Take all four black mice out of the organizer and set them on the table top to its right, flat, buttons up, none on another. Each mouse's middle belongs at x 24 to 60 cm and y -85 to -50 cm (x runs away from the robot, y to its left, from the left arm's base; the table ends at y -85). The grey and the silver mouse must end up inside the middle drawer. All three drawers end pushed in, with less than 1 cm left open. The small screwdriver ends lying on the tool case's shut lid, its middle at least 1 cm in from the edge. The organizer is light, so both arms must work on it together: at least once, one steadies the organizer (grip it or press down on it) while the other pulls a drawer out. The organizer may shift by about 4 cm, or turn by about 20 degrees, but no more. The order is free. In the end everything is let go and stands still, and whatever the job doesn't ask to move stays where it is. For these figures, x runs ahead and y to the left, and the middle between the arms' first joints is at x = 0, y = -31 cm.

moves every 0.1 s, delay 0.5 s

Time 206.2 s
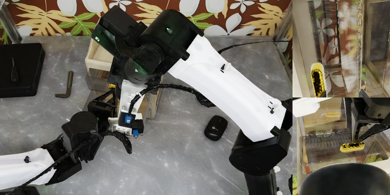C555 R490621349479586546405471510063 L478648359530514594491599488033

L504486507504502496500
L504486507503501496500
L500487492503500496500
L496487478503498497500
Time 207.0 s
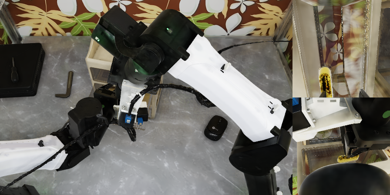C555 R490621349479586546405471510063 L482646366533512594494599490033

L482513460497492502500
L483510470497492501500
L480513472497490502500
L479519469497490503500
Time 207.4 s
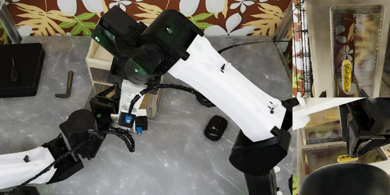C555 R490621349479586546405471510063 L481641356534506594498600494032

L480521465497490504500
L481529477498489503500
L481535491499487503500
L483537499499488502500
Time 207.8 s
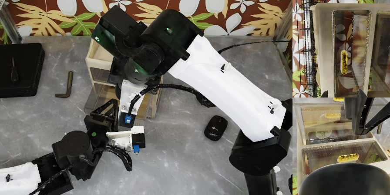C555 R490621349479586546405471510063 L479641344532506595499600494029

L488530500500490500500
L492517501501493495500
L494510502501495492500
L495507502501496492500
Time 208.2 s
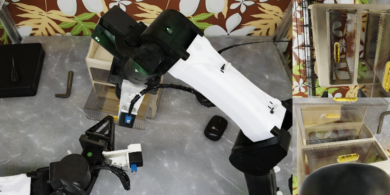C555 R490621349479586546405471510063 L476647334528508596497600493029

L495506502501496493500
L495507502500497495500
L495508503500497496500
L494508503500497497500
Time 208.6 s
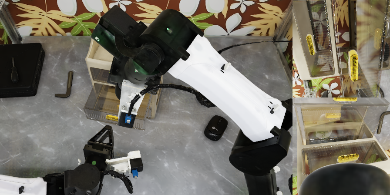C555 R490621349479586546405471510063 L475657334521510597491599492029

L494509503500497497500
L494506502500497497500
L494503502500498497500
L494502501500498498500
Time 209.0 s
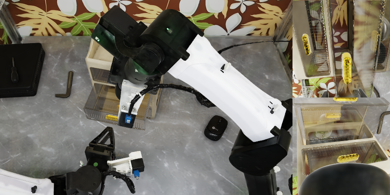C555 R490621349479586546405471510063 L475659334521509597494600492029

L494503501
L494503501
L494504501
L495504501
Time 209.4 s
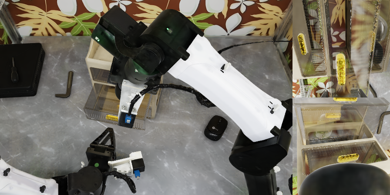C555 R490621349479586546405471510063 L476661335520508598495600492029

L496502500
L498501500
hold
hold
